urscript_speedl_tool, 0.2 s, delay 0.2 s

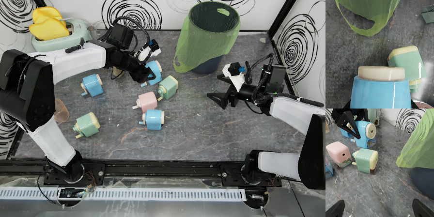R 194 573 417, -80 35 49, 52 -1 85, 92. L -52 591 499, 59 76 28, 48 -5 -88, 57. Camera 703, 0 87 49, 100 0 0

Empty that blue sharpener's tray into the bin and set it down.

speedl(in_tool([0.099, -0.053, 0.060, 0.34, 0.11, -0.10]), a=5) # right
rq_move(1) # right
speedl(in_tool([0.045, 0.047, -0.036, -0.32, 0.00, 0.29]), a=5) # left
rq_move(144) # left
